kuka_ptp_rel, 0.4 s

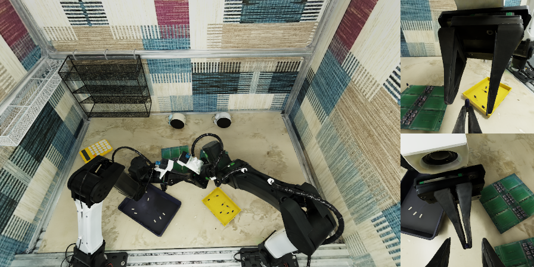R joints 36 85 53 -15 -26 -24, 275 -21 135, 24 71 -66, 94 -34 -2, 37. L joints -26 120 39 80 69 0, 279 -5 112, -8 -100 0, -100 8 1, 3. Camera -127 -61 884, 63 -1 -77, -3 -100 -1

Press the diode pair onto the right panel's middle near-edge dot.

R: PTP_REL {A1 -0.09, A2 -0.10, A3 -0.05, A4 -0.08, A5 -0.08, A6 -0.07}
R: GRIP(36.4)
L: GRIP(0.0)
